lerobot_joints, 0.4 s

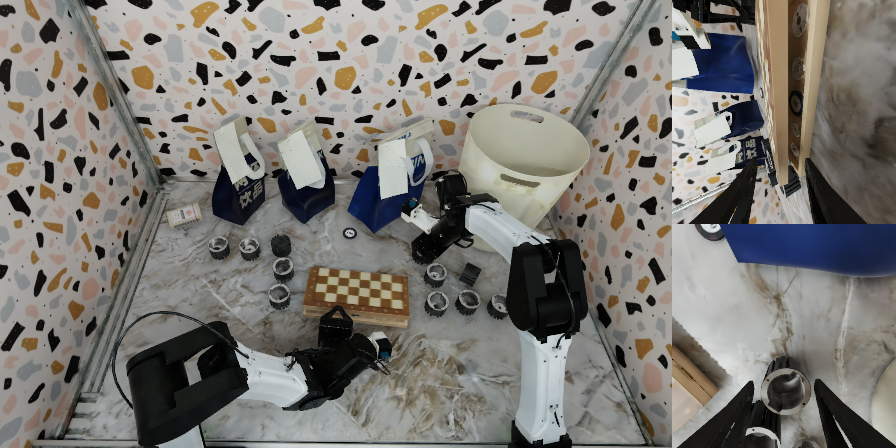R joints 10 127 100 -45 -11 -32, 482 -184 44, 26 23 -94, 70 -72 2, 66. L joints -64 100 36 20 -48 55, 274 36 61, 89 -10 -45, -45 4 -89, 49. Camera -109 53 868, 63 -1 -78, 0 -100 2
{"right_j1.pos": 10.4, "right_j2.pos": 126.9, "right_j3.pos": 99.7, "right_j4.pos": -45.4, "right_j5.pos": -10.5, "right_j6.pos": -32.3, "right_grip.pos": 71, "left_j1.pos": -63.5, "left_j2.pos": 99.8, "left_j3.pos": 36.2, "left_j4.pos": 19.9, "left_j5.pos": -48.5, "left_j6.pos": 54.5, "left_grip.pos": 53}

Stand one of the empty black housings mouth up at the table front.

{"right_j1.pos": 10.3, "right_j2.pos": 129.1, "right_j3.pos": 99.9, "right_j4.pos": -45.1, "right_j5.pos": -10.2, "right_j6.pos": -32.6, "right_grip.pos": 70, "left_j1.pos": -61.8, "left_j2.pos": 101.2, "left_j3.pos": 37.3, "left_j4.pos": 21.5, "left_j5.pos": -47.4, "left_j6.pos": 56.0, "left_grip.pos": 52}
